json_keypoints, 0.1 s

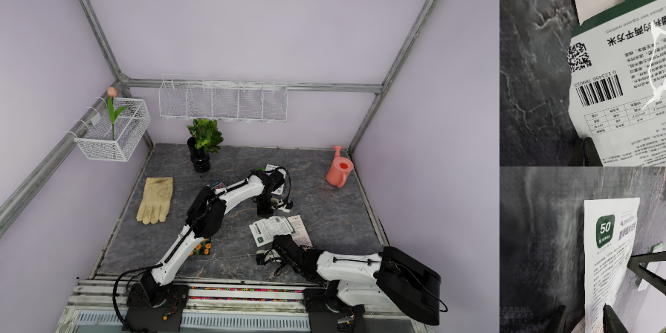R 199 -121 23, 66 26 -70, 64 28 71, 31. L 312 -81 15, -11 -17 -98, -99 2 11, 0. Camera -127 2 867, 65 0 -76, 2 -100 2
{"right": {"points": [119.2, -151.5, 107.4, 182.7, -127.5, 5.3, 215.3, -113.6, 41.4]}, "left": {"points": [324.9, -60.6, 132.3, 301.7, -80.6, 15.9, 321.6, -80.9, 13.7]}}

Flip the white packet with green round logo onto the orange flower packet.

{"right": {"points": [126.9, -149.9, 102.4, 189.0, -125.3, -0.6, 222.2, -110.7, 35.7]}, "left": {"points": [321.7, -61.0, 126.1, 298.0, -81.4, 9.8, 317.9, -81.6, 7.5]}}
